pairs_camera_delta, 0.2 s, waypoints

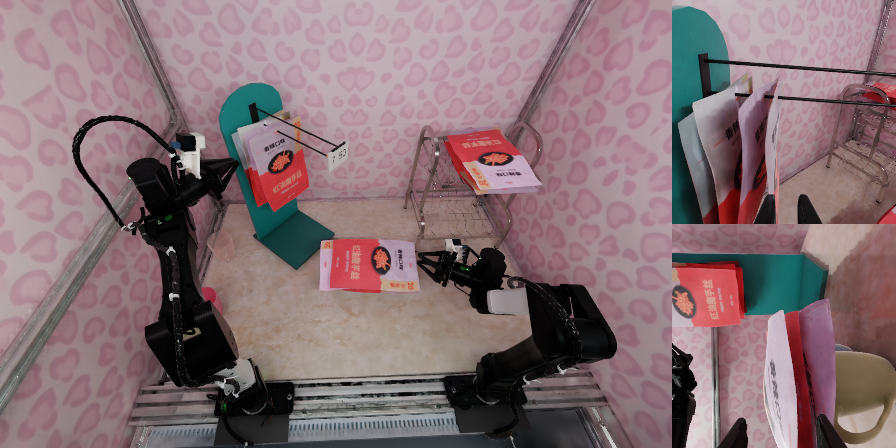R 264 109 857, -85 -30 43, 12 68 72, 37. L -253 -147 680, 63 -60 49, 77 42 -48, 14. Camera 870, 0 -66 -75

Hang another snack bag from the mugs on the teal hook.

R: position x=-1 y=-2 z=+2 rotation rx=-0.1 ry=+0.6 rz=+1.0 grip=-1 | L: position x=+0 y=+0 z=+0 rotation rx=-0.4 ry=-0.3 rz=+0.1 grip=-1
